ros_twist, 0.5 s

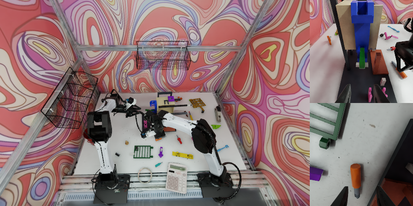R 271 35 59, 3 6 -100, 94 32 5, 38. L 413 160 163, 6 -96 -28, -100 -6 -1, 31. Camera -123 65 890, 64 -2 -77, -2 -100 1

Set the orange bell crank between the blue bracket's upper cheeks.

right_twist: {linear: {x: 0.001, y: 0.000, z: -0.001}, angular: {x: 0.00, y: 0.00, z: 0.00}}
right_gripper: {position: 0.039}
left_twist: {linear: {x: 0.000, y: 0.000, z: 0.000}, angular: {x: 0.00, y: 0.00, z: 0.00}}
left_gripper: {position: 0.032}
